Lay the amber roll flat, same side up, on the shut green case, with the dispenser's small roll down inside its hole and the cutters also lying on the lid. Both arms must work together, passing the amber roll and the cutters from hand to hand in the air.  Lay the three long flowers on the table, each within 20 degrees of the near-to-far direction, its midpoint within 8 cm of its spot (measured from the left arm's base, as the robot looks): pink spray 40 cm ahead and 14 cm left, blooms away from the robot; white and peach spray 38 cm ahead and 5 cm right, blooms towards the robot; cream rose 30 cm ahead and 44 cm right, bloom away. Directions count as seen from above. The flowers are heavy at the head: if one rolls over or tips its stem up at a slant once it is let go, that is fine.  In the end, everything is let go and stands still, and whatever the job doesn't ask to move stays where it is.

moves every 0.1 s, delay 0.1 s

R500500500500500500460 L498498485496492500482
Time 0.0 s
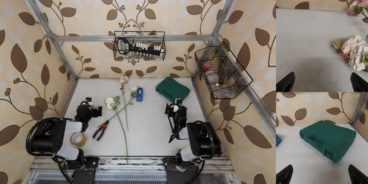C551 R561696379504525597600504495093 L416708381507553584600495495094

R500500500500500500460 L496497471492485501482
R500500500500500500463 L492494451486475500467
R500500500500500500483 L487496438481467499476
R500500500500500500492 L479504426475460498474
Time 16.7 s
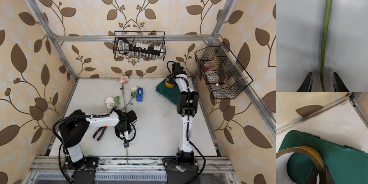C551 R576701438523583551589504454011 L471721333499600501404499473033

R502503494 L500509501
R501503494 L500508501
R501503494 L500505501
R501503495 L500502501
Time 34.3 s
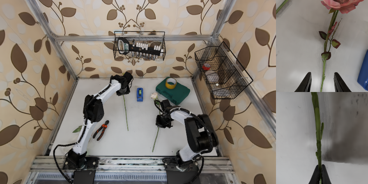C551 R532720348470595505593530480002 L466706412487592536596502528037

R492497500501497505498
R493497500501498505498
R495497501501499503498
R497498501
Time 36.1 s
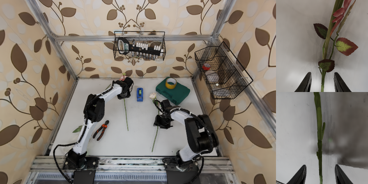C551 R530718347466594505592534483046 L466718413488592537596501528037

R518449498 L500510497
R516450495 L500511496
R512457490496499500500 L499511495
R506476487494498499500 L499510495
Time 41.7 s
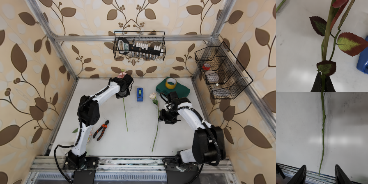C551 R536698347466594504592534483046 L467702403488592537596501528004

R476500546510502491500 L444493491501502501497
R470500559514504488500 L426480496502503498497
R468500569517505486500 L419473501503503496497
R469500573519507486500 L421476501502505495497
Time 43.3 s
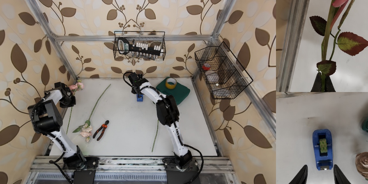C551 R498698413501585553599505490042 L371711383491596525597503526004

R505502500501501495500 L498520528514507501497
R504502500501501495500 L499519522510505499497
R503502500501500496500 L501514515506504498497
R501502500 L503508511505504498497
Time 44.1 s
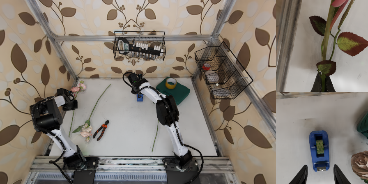C551 R499698413506584555599500489042 L369720388490593535598503521004

R499502499 L504504504501503497497
L503504502501502498497
L502502501
hold
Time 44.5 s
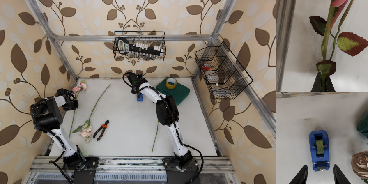C551 R499698413506584554599500489042 L371721389493593537598500518004

hold
hold
hold
hold
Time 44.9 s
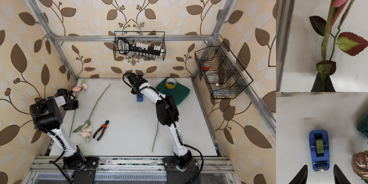C551 R499699413506584554599500489042 L371721389493592537598500518004

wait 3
R501509509497493501500 L499499500500500500540
R501518517494485501500 L499499500500500500540
R500528522494486501500 L499499500500500500532
R502531526496491501500 L500499500499500500506
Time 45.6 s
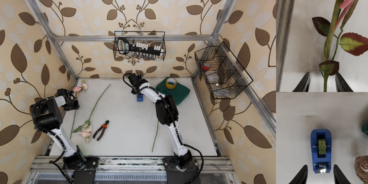C551 R499703414503586551600499496042 L371721389493592537598500518043

R499523521499495502500
R495513518501496502500
R493500513503497503500 L500488500
R494495511503498503500 L499476500
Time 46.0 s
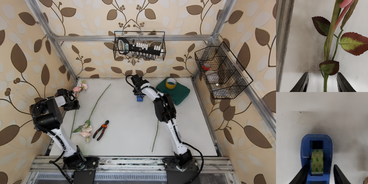C551 R501712419501588548600498500042 L371721389493593537598500518047

R497497507 L499458501
R498498505 L499442501
R499498505 L500436500
R498498505 L501437498
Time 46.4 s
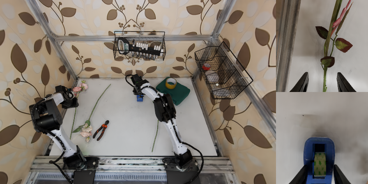C551 R500712420500587549600499501042 L371712390494593536598500518047

R498498505 L502459495
R498498503 L503480492
R500499502 L504493492
L503494494
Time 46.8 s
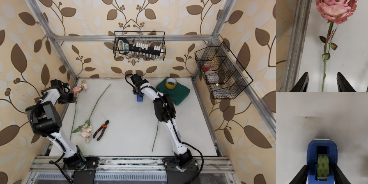C551 R499711421498587550600501502042 L370701390493593537598500518047

L501492497
L501492499
L500491500
L500491501
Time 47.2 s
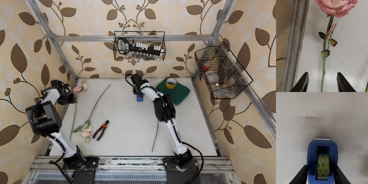C551 R499711421498587550600501503042 L371701389494594535598500518047

L500492502
L500494502
L499498502
L500500501
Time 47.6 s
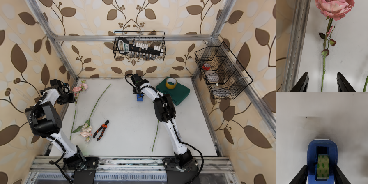C551 R499711421498587550600501503042 L371699389493593536598500518047

hold
hold
R500500499500500500460 L513502495498503500500
R501500499500500500460 L527504489496507499500
R500500499500500500480 L547507478492512499506
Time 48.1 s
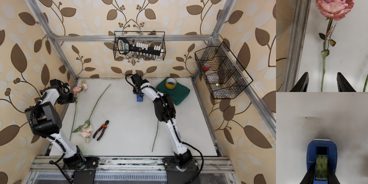C551 R499711422498587550600501502018 L371699389494593537598500517047

R498500499500499500484 L564513468488517499506
R497500499500499500484 L572518461485519499506
R498500499500500500484 L572520458483520500500
R499488499 L570520456483519501500
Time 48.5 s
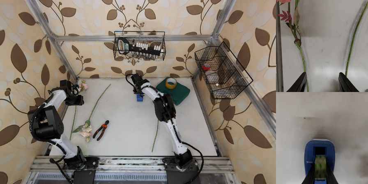C551 R500711422499587550600501502016 L391699382501595530600499500053

R500477500 L569520456482519502500
R500456500 L568520454482518503500
R500441499 L566519454482517504500
R514454497503500500490 L561519454483515505500
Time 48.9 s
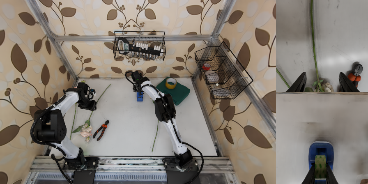C551 R499703423497585552600502502016 L416702372505598517597499475054

R530477492504501499490 L557518456484514506500
R554506489502501499490 L545517461485510506500
R569501503508502503490 L535518465486508507500
R575481520513502506490 L517517476488503506500
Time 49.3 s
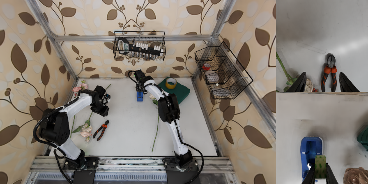C551 R509703419500587549600499502016 L436704362505600507590498456054

R573464530516502508490 L504514485491499506500
R564449535516499507490 L497511491494498505500
R558445532513498506490 L495510493495498504500
R555440529509497505490 L495510494495498504500
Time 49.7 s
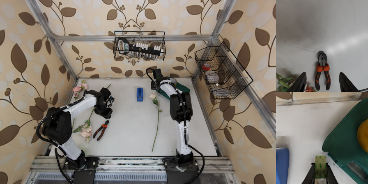C551 R536701426499583555600505494016 L440705359503600502589498454054

R552434530508496504490 L495510493495498504500
R550443527505496502490 L496509494495498503500
R548466519499496499490 L497506495497499502500
R537496509494496495490 L498503497
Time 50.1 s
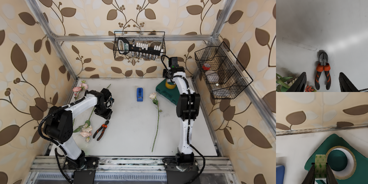C551 R556677439497574568599509494016 L439707358501600499589499455054

R527513502491497491490 L499501498
R513517495491497493490 L499501498
R502509494494497495490
R500501494497498497490
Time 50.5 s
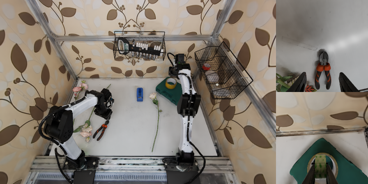C551 R566679443500577564600504496016 L439707357500600498590499456054

R500496496
R500495497
R500495497
R500495498
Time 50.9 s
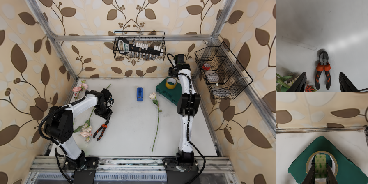C551 R566680442500578562600502497016 L439707357500600498590499456054

R500495498
R499494498
R499494499
R499493500
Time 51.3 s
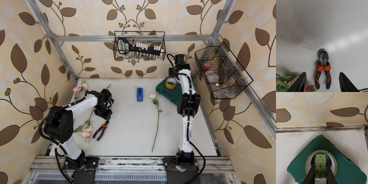C551 R566681441501579561600501497016 L439708357500600498590499456054

R499493500
R499493500
R499493500
R499493500
R500493501
R500494501
R500496501
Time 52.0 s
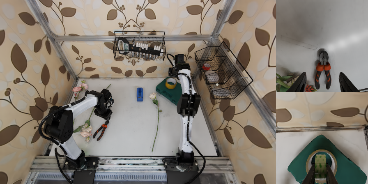C551 R566680441501579562600501497016 L439708357500600498590499456054

R500497500
R500498500
hold
hold
